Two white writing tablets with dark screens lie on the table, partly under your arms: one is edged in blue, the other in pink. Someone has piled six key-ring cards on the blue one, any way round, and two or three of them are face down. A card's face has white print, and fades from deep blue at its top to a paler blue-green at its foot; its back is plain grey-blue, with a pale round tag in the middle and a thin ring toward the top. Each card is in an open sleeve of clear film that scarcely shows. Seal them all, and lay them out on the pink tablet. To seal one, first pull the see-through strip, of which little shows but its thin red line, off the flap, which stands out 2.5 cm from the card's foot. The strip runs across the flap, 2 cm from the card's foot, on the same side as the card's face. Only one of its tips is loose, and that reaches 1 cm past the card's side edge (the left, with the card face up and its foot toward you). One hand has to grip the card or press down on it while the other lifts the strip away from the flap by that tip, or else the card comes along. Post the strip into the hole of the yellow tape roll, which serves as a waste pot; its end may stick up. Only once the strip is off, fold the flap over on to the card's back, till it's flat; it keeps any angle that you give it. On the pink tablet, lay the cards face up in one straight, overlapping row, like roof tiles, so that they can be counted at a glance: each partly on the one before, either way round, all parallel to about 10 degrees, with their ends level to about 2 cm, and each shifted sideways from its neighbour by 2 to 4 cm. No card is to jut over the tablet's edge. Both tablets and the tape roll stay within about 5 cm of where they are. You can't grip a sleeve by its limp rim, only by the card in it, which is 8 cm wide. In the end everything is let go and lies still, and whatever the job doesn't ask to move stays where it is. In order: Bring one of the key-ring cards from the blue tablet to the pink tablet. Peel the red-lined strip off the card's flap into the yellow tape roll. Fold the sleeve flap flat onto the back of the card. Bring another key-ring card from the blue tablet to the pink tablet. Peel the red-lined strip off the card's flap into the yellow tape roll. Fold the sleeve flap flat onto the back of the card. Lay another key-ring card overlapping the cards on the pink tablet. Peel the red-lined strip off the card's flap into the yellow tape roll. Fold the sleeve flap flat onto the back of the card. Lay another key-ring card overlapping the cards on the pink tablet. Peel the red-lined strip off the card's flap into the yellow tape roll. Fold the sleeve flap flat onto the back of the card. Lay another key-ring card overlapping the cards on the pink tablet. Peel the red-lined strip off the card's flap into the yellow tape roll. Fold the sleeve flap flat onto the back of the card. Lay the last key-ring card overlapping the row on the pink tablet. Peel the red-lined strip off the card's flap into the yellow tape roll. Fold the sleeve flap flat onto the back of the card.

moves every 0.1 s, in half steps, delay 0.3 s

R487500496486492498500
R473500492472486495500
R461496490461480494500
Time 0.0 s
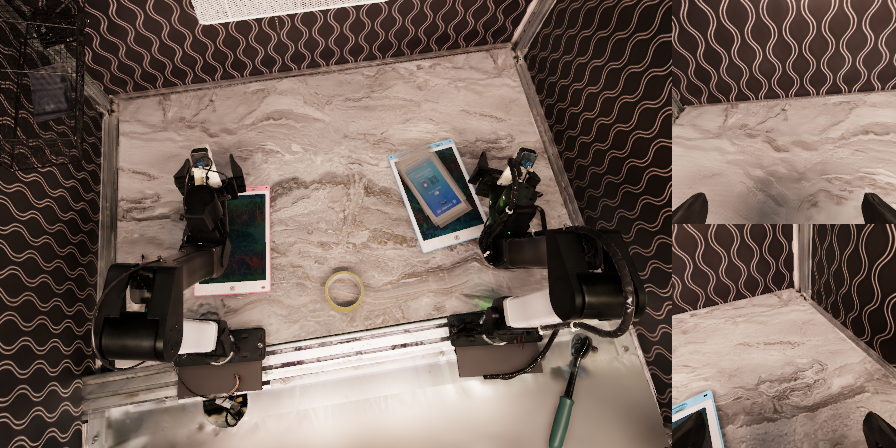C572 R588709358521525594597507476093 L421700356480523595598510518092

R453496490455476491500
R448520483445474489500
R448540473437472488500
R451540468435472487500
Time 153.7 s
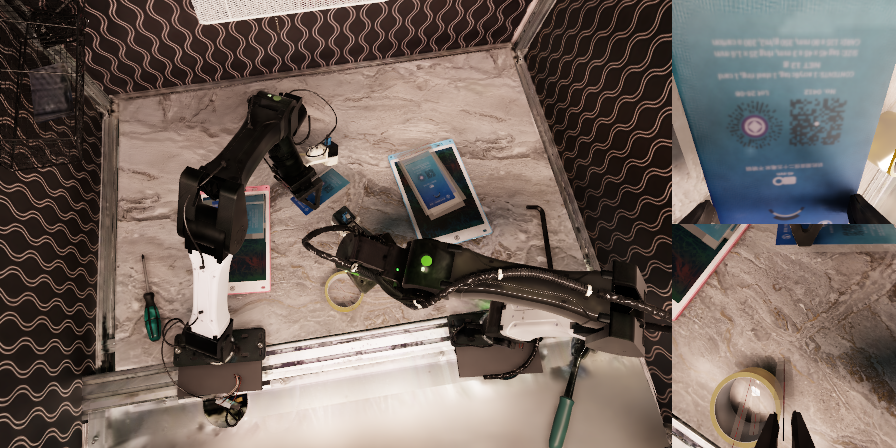C572 R501695297466587536577504563010 L475715336529587460555451433075

R502532436500506486500
R509536459502510488500
R509546483501510492500
R510550504503510494500
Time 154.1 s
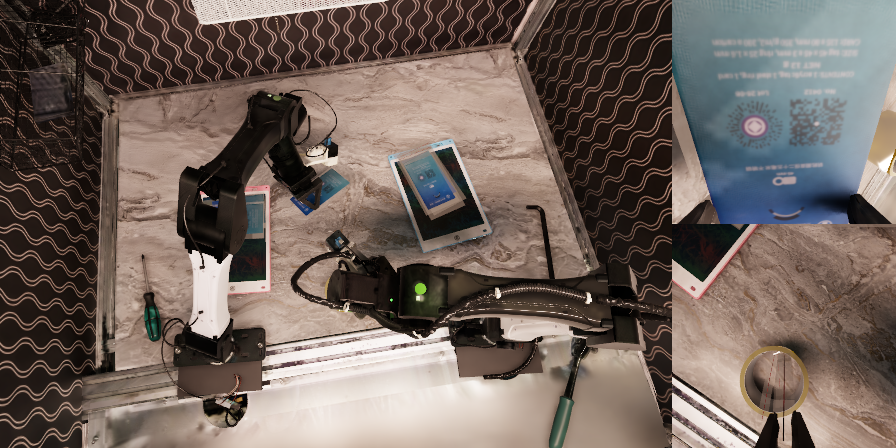C572 R499694285467588535576502565010 L475715336529587460555451433075

R504552513505508497500
R498538512504506499500
R496528513
R494522513
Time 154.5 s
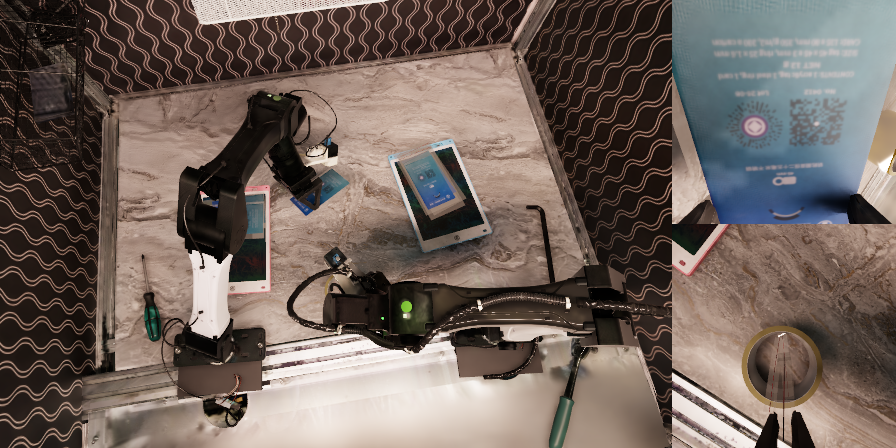C572 R500701281472590534577500564010 L475715336529587460555451433075

R496522513
R499522516
R500518514
R502518514
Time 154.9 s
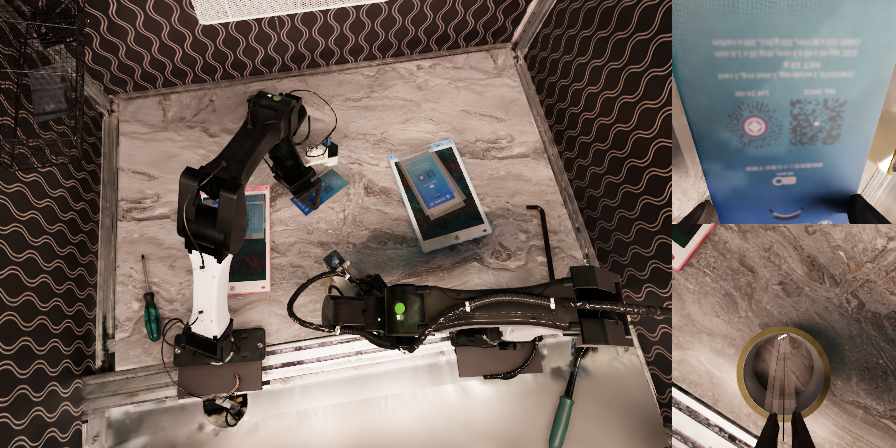C572 R499707281471589535577500564010 L475715336529587460555451433075

R502518514
R504518513
R504512511
R505506509
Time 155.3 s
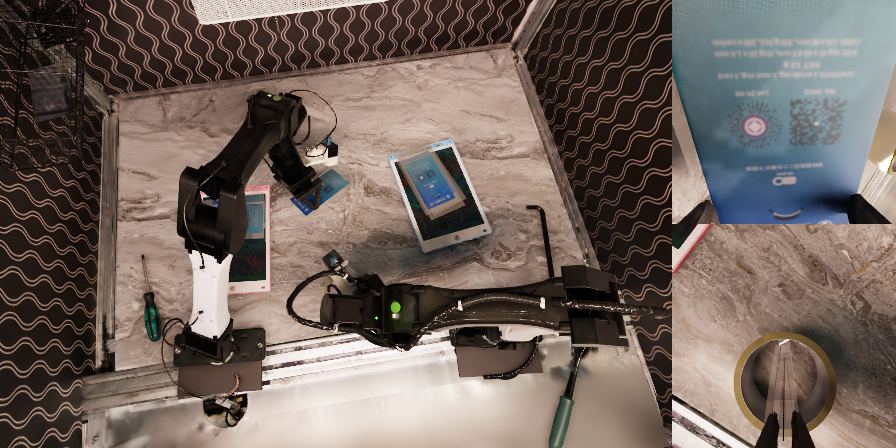C572 R498710282471589535578501563010 L475715336529587460555451433075

R507502509
R509502510503500494500
R509504508503500494500
R509504508503500494500
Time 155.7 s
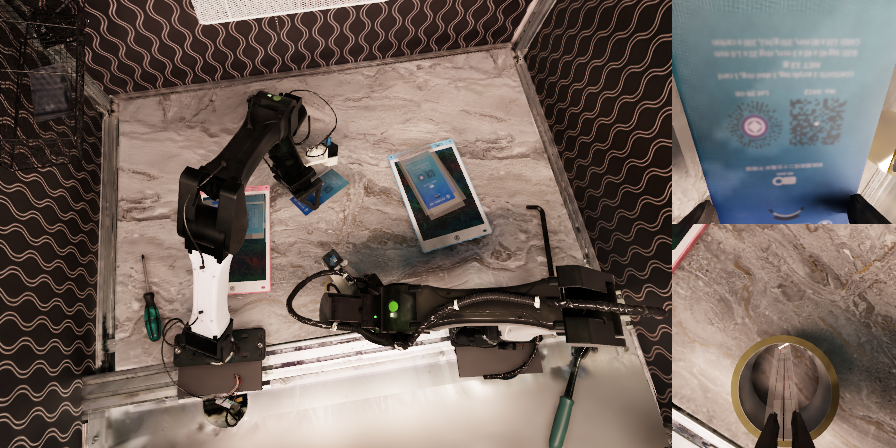C572 R497711282471589535578501562010 L475715336529587460555451433075

R509504506503500494500
R507502505503500494500
R508502503
R506500503
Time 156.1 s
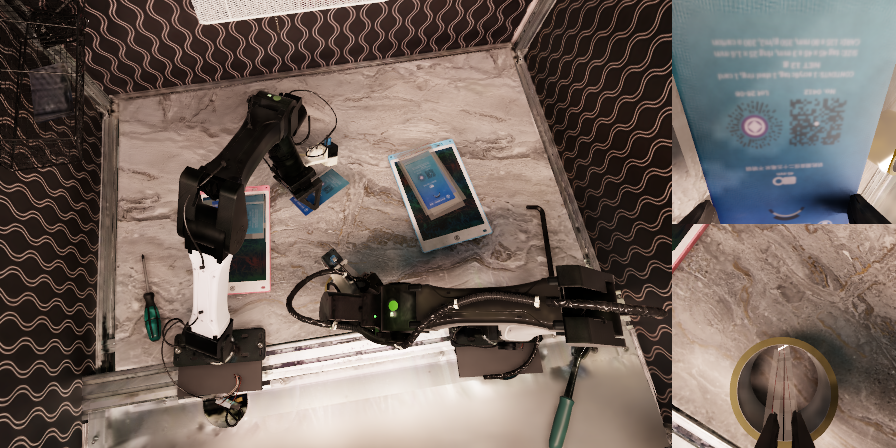C572 R497711283471589535578501562010 L475715336528587460556451433075

hold
hold
hold
hold
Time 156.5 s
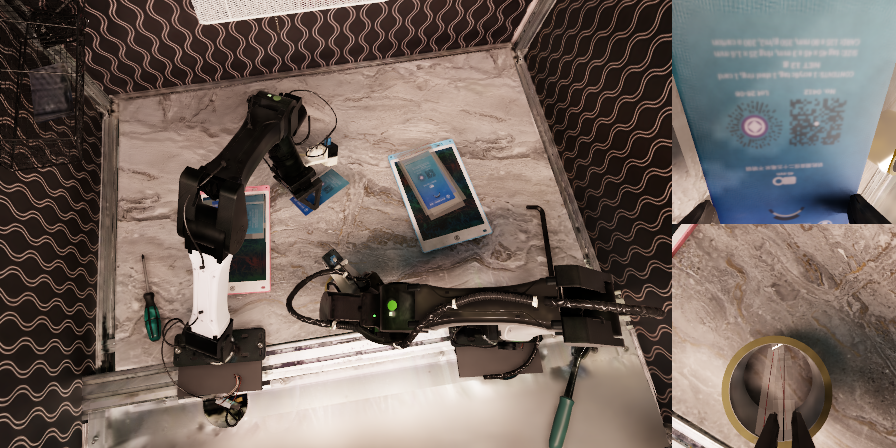C572 R498712283473589536578498562010 L475715336528587460556451433075

R496498499
R496498499
R496498499
R496498499
R496498499
R496498499
R496498499500500502513
R496498499500500502513
R496498499500500502509
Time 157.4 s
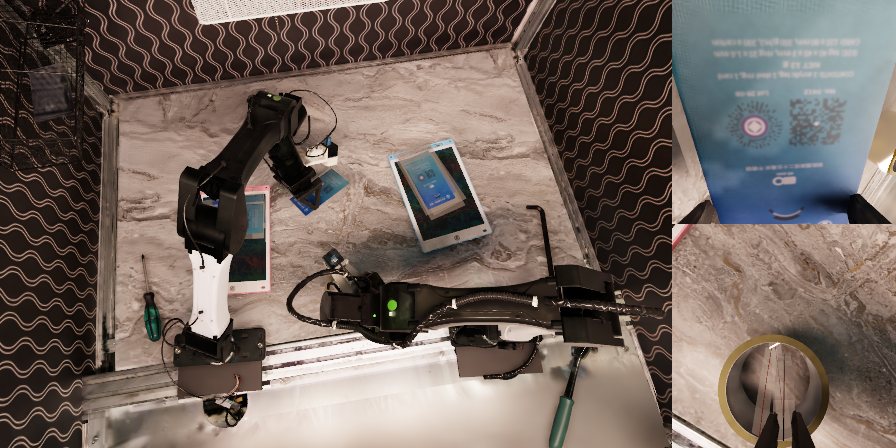C572 R499712283473589537578498562010 L475715336528587460556451433075

R496496499
R496498499
hold
R498466524503500505500
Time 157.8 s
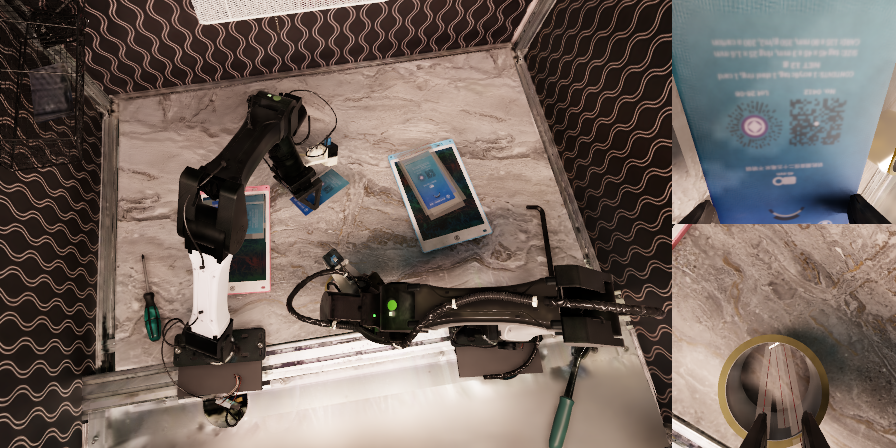C572 R499712283473589537578498562022 L475715336528587460556451433075

R498434548507500507500
R500436575513500510500
R505452584516498511500
R510476587519494509500
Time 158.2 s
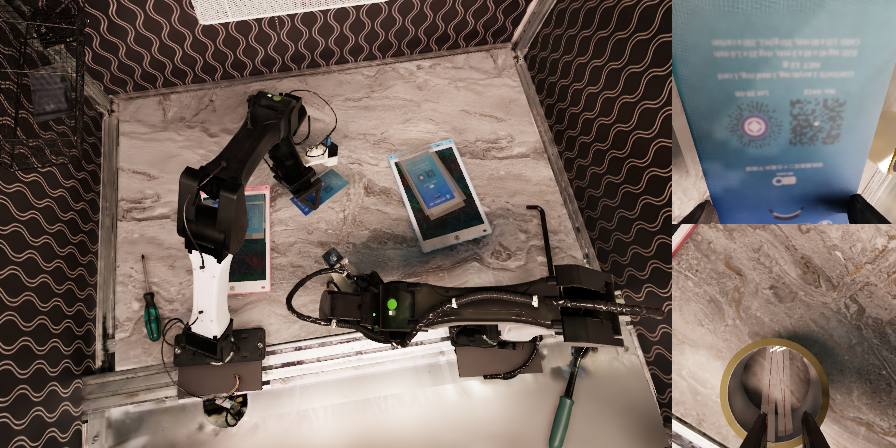C572 R498710285473589537579498562022 L475715336528587460556451433075

R506490560513492506500
R504494559515492508495
R498490564515492510495
R497488579516492515495
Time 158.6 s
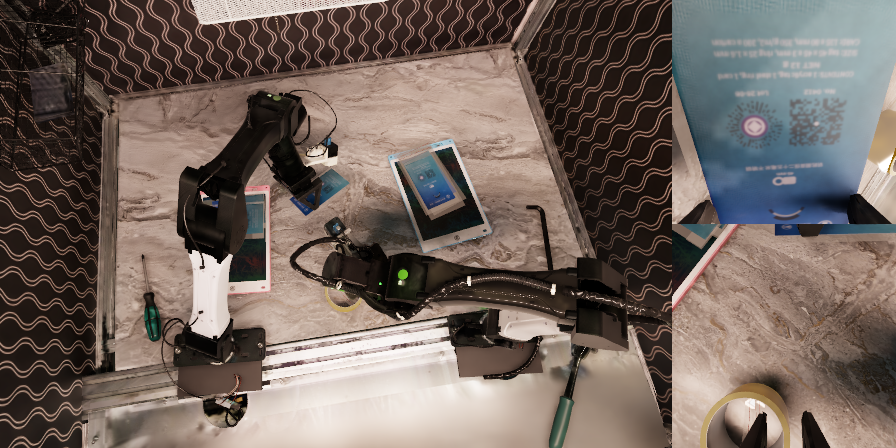C572 R498703299469584544580499559022 L475715336528587460556451433075

R496488560512492512500
R493490556514490514493
R488490559514488514494
R488490571516488517500
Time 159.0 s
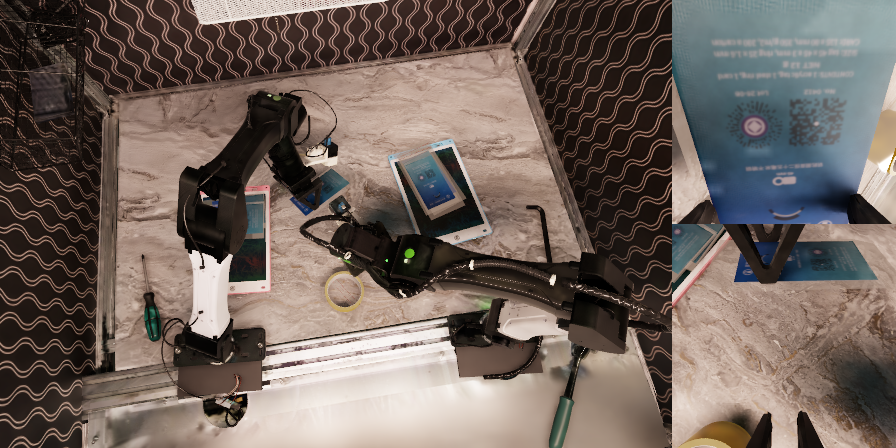C572 R499703312467580550581497558016 L475715336528587460556451433075

R491490557512490514500
R485494554512488514500
R484502558512488512500
R486504573514488512500
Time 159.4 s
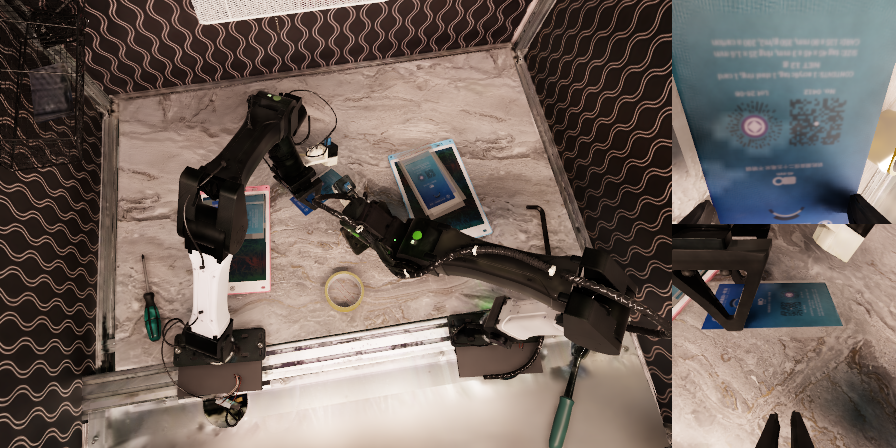C572 R499701323463574556581497558009 L475715336528587460556451433075

R491504557511492510500
R487502555512490512495
R483500556512488514495
R484502560514488514500
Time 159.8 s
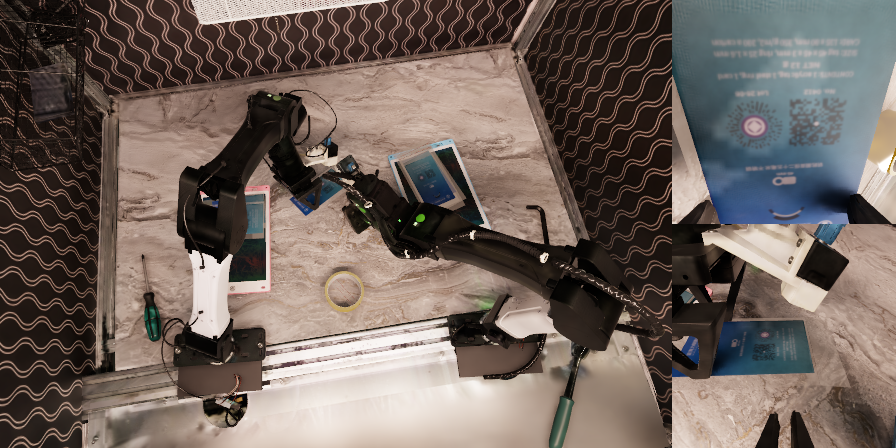C572 R499700335459569560581497559009 L475715336528587460556451433075

R487502555512490512500
R486506536510490512500
R484510522506488511500
R487516516505490509500
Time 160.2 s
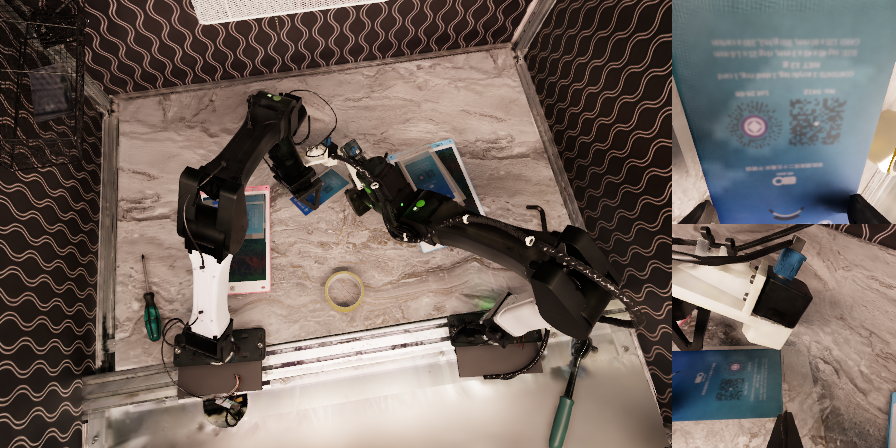C572 R500702345457564563581497559000 L475715336528587460556451433075

R492520511503492507500
R495522505501492504500
R495522503501492504500
R495520503501492504500
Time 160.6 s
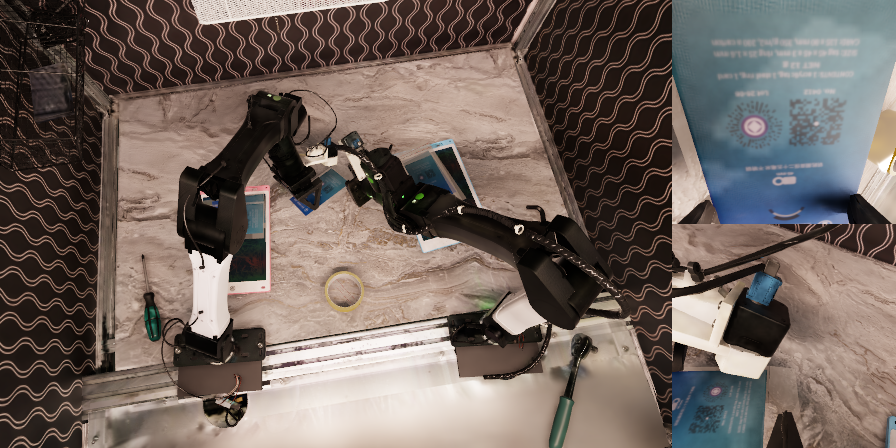C572 R499703351454560565580497559000 L475715336528587460556451433075

R497522504499492504500
R498522502499492504500
R496518497499494504500
R495514493499494504500
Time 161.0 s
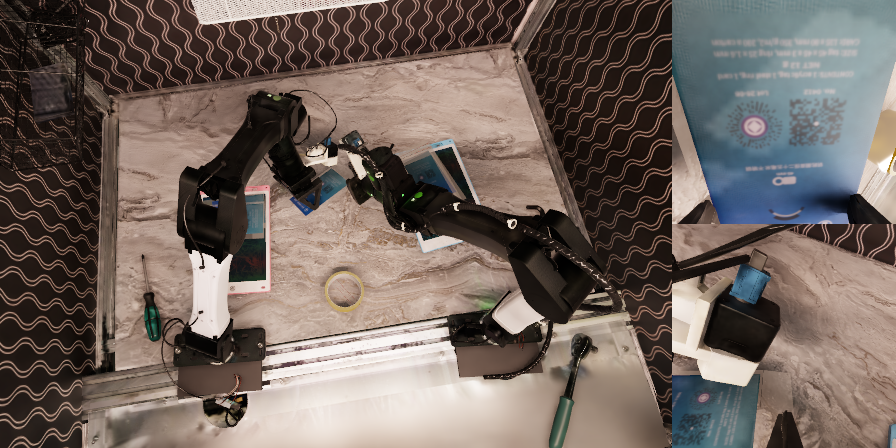C572 R500705353454560565580497560000 L475715336528587460556451433075

R493510491499494504500
R493510491499494504500
R496512489497494504500
R496512489498494502500
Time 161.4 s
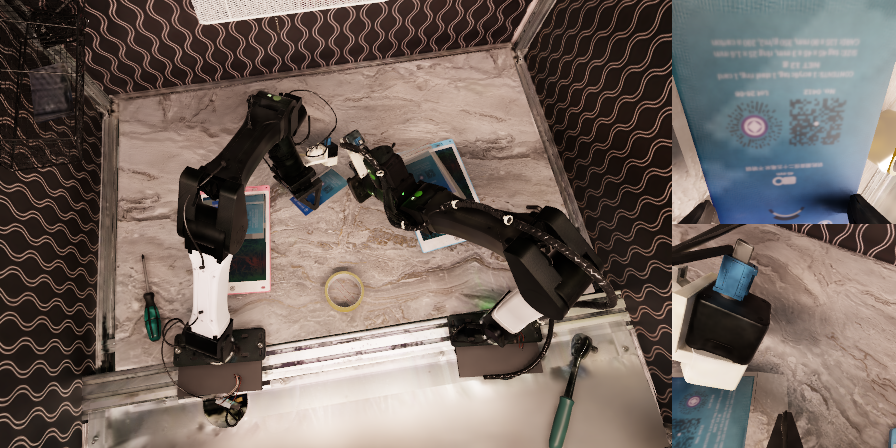C572 R500706354453559566580497560000 L475715336528587460556451433075

R495510491498494502500
R495504495
R496502497
hold
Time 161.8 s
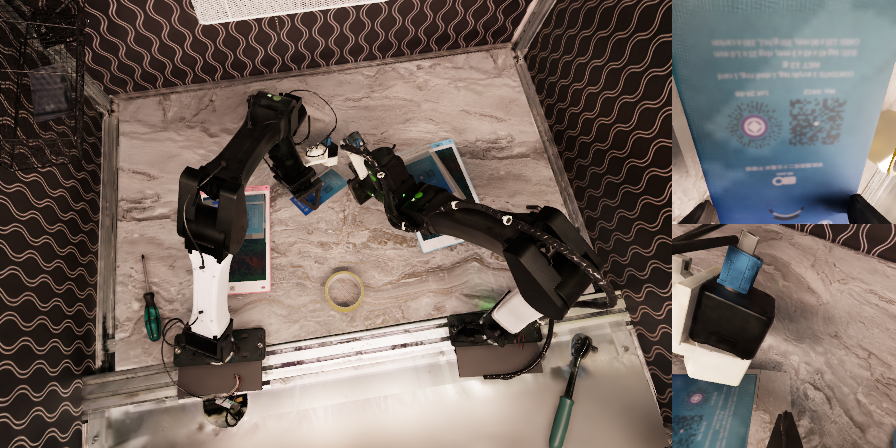C572 R500707353452559565579498561000 L475715336528587460556451433075

hold
hold
hold
R508520491
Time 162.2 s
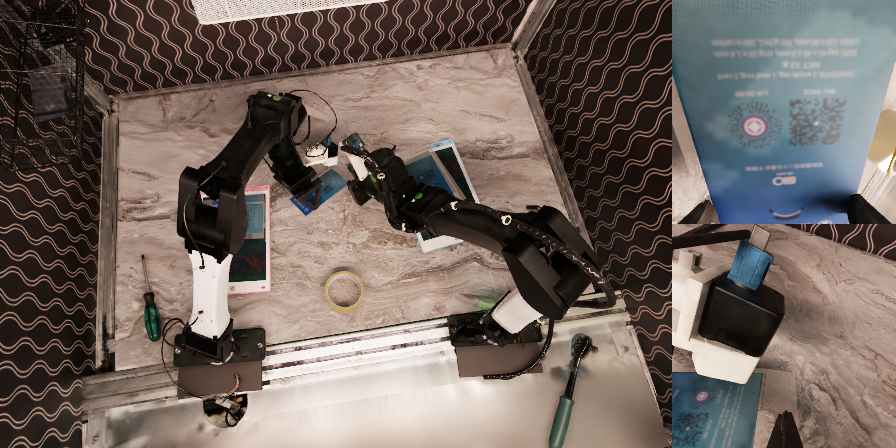C572 R499708353450559564578499562000 L475715336528587460556451433075

R513538480498502502500
R516554474
R514554476
R507538485
R504524490
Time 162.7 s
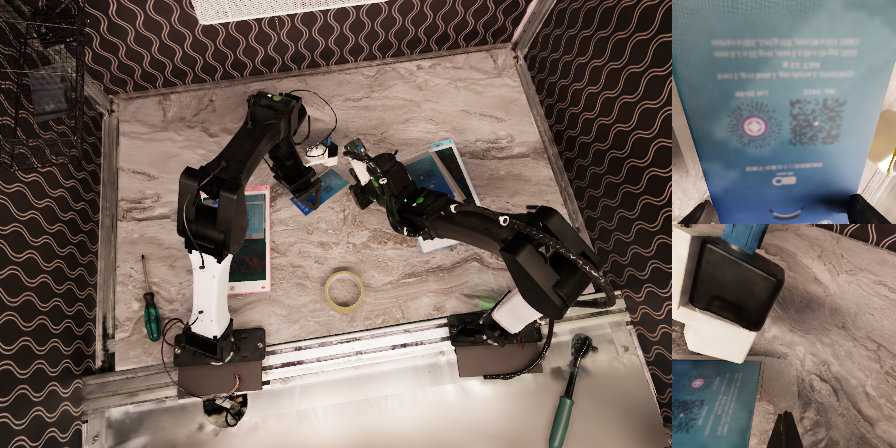C572 R501712351451560563578498562000 L475715336528587460556451433075

R496500499503504507500
R493490503503504507500
R491490503503502507500
R492494499
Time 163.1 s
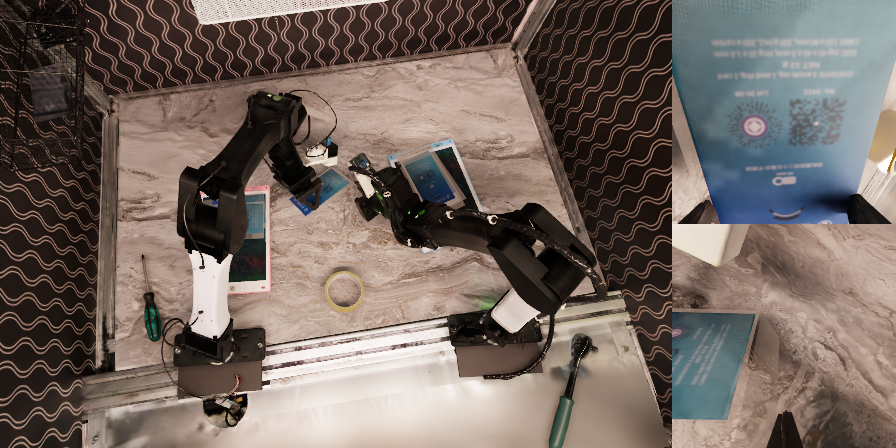C572 R504720347451561562578498563000 L475715336528587460556451433075

R487496494
R484496489
R473498479
R466496474
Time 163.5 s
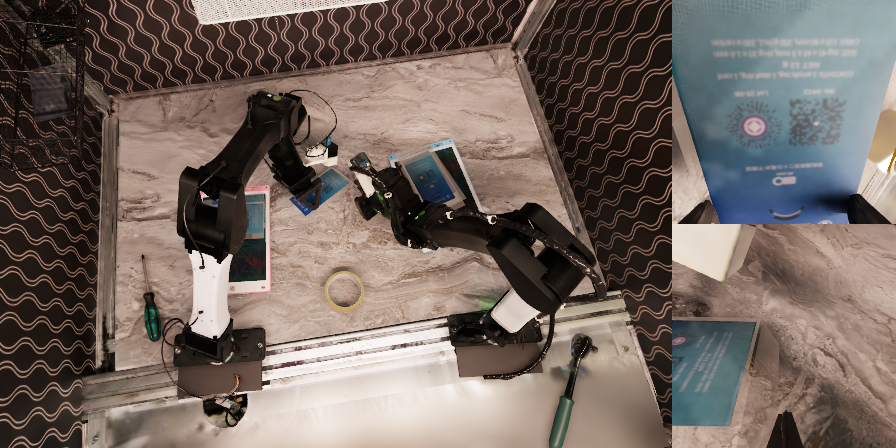C572 R503719348450559563578499562000 L475715336528587460556451433075

R471494481
R476492486
R477492490
R477490490
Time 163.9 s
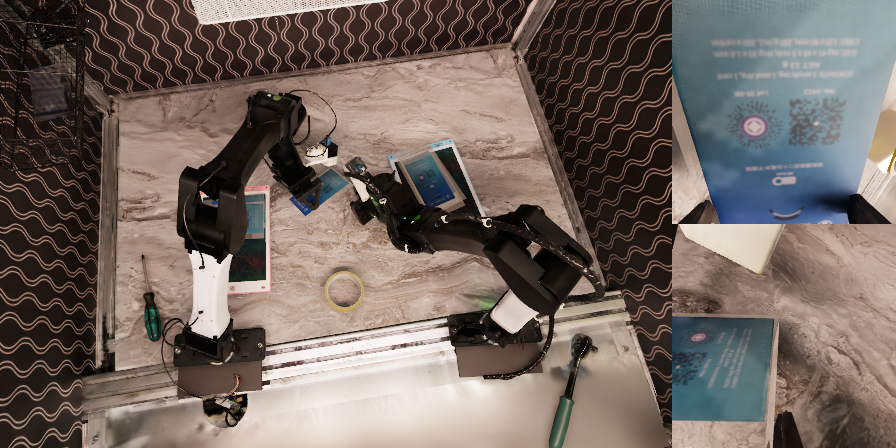C572 R500720345450560563578499563000 L475715336528587460556451433075

R477486494
R480480501
R483472507
R482466511
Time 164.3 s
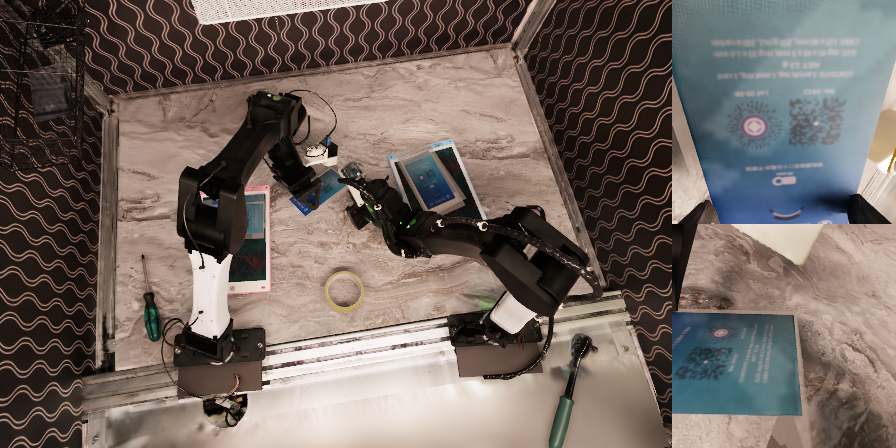C572 R498720343450560563578499563000 L475715336528587460556451433075

R484468510
R487470508
R489476506
R489476506
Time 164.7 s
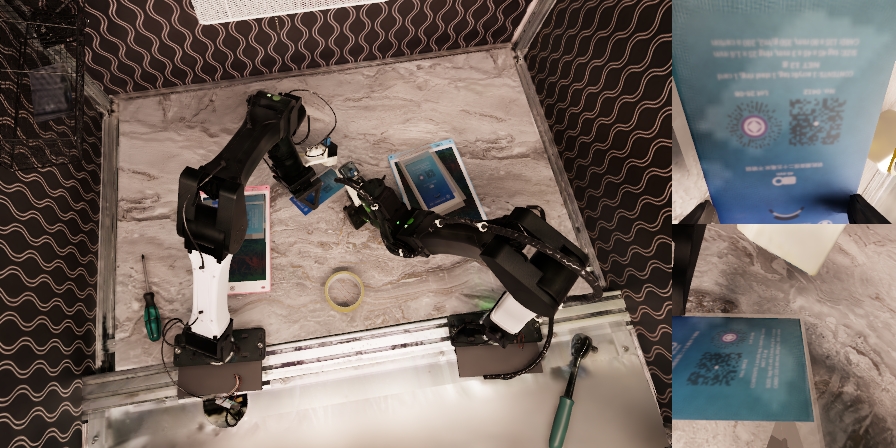C572 R497719343450560562578499563000 L475715336528587460556451433075

R489476506
R491476505
R493480505
R498486502
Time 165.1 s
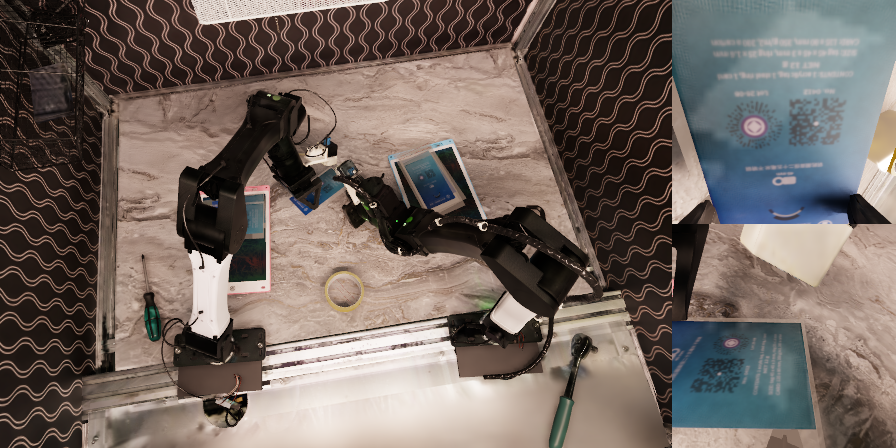C572 R496719343451561562578499563000 L475715336528587460556451433075

R498486502
R498488502
R498488502
R498490502
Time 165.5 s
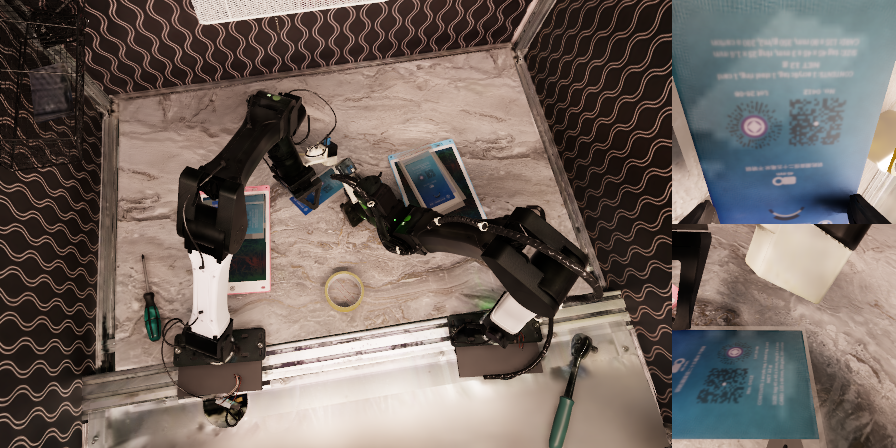C572 R496718343451560563578499562000 L475715336528587460556451433075

R498492502
R496494501
R496494501
R496494501 L498504498
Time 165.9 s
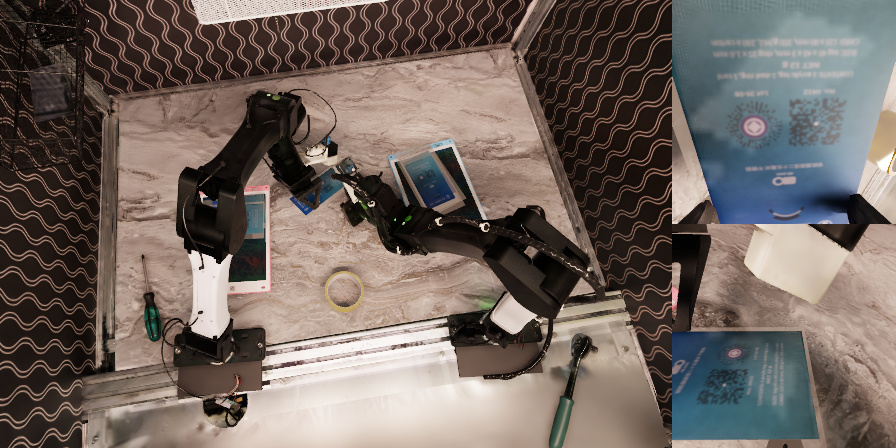C572 R496717343451560563579499562000 L475715336529587460555451433075

R496494501
R498494502
R498494502 L498504500
R498494502 L498502500
R498494502
R498496502
R498496502
R498496502
R517486483500500500500
R538476464
R557468447496502497500
R552490454493502495500
R570530467475504478514 L469502491508510503490
R593572477459506463514 L442500484515520505490
R597586477454506458509 L436496483519522505490
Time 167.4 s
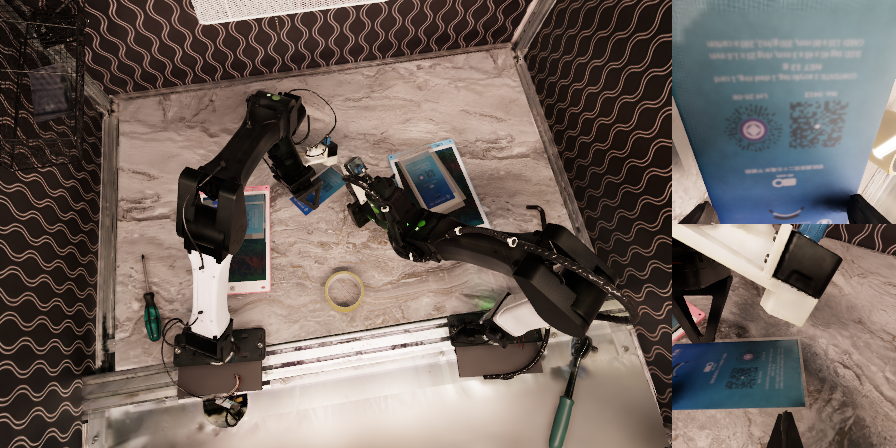C572 R498705340446552566578501562000 L475715336529587460556451433075

R597572489452506460519 L426488494528526505490
R590564494448504459518 L421488499534530503490
R580564493452502462510 L431496499528528505490
R585568488448500459518 L425500500530532505490
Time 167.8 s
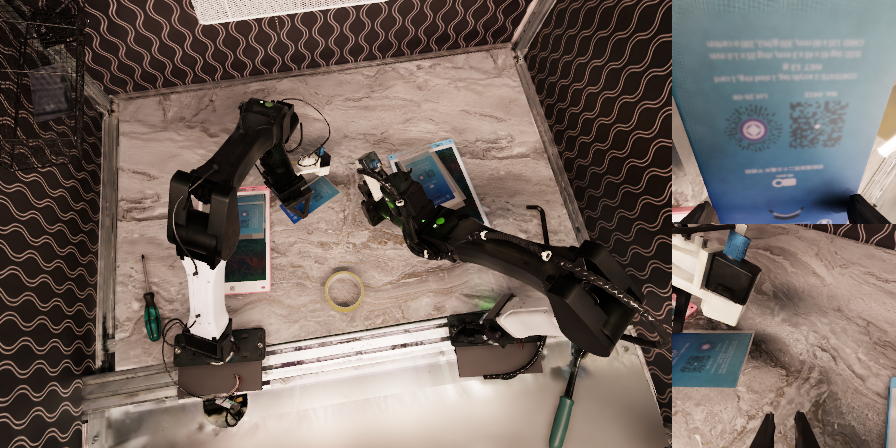C572 R507703340451560564580502559018 L468715331522589460552454428075

R590582480442500456518 L421502501532534505490
R585584477444500458510 L429504499528530505490
R587582478442500458519 L425504502530532505490
R590580472438498457518 L422512504532534505490
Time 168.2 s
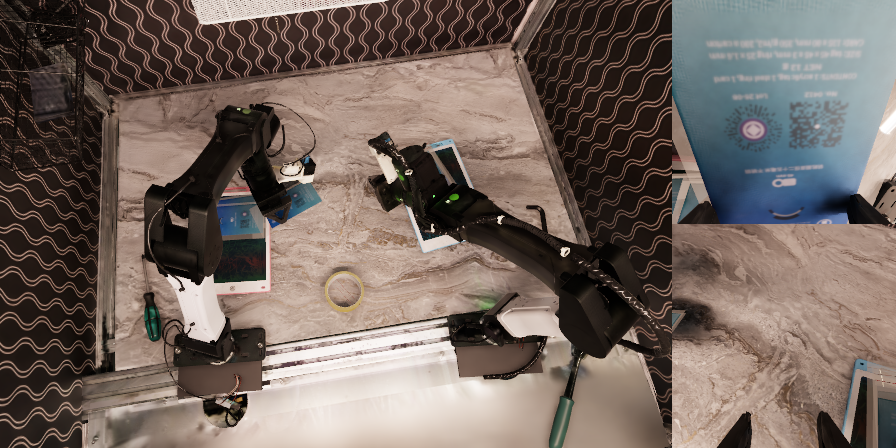C572 R516701345459571558583503556044 L456714328515593467543464417075

R583574473442500460510 L431516501527530506490
R588572472439500462518 L427516502529532507490
R591572464435500461518 L424518506533534507490
R585568463439500464510 L430518505529530507490
